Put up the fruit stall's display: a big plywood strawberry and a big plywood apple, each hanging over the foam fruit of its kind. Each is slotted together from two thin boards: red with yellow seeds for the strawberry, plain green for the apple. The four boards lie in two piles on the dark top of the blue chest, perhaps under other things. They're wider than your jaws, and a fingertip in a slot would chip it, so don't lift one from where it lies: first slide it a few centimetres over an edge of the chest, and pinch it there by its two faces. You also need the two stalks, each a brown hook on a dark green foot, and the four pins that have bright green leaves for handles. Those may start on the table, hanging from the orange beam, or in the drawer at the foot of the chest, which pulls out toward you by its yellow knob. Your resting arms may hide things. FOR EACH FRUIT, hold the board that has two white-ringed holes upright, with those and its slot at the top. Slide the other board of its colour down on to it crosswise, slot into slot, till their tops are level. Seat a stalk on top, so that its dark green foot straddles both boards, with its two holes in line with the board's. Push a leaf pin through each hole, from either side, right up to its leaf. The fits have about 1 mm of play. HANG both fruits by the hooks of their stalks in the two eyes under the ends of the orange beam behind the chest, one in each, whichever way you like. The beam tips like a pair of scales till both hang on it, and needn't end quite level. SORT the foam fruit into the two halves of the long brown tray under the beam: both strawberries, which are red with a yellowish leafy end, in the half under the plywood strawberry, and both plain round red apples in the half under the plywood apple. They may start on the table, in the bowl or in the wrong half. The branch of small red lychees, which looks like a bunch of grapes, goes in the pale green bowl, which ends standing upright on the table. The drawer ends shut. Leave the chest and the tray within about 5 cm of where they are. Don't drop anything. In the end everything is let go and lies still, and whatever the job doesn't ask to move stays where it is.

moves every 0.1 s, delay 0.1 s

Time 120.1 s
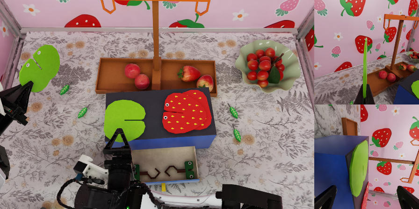C565 R476675306497521598499402521095 L418649336549497587587500451003

hold
R499500503
R498500505
R496500508
R496501506
R495502503
R495503500
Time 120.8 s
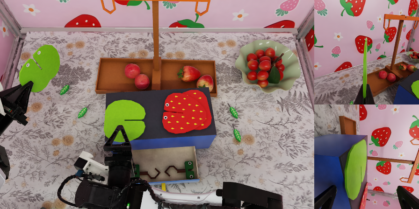C565 R477674309499520598499402520095 L418649336549497587587500451003

R495503499
R495503499
R495503499499499500460
R495503499499499500460
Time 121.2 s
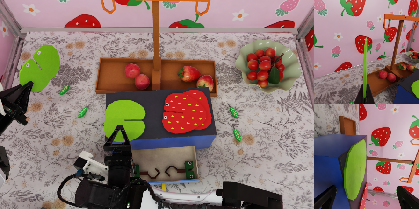C565 R477674309499520598499402520077 L418649336549497587587500451003

R495503499499499500460
R496503500499499500460
R496503500499499500460
R497504500499499499473
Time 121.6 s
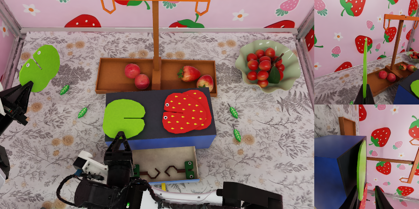C565 R476674309498520598499402520011 L418649336549497587587500451003

R498504500499500499490
R499504500
R500504500
R502504500
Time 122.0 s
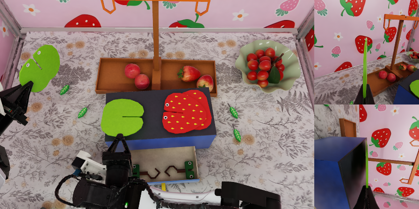C565 R475674309498520598499402520002 L418649336549497587587500451003

R502504500
R502504499
R502503499
R501503500
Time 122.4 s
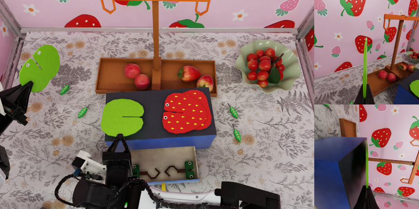C565 R475674309498521598500402521002 L418649336549497587587500451003

R501502500
hold
hold
R501501492
R502501484
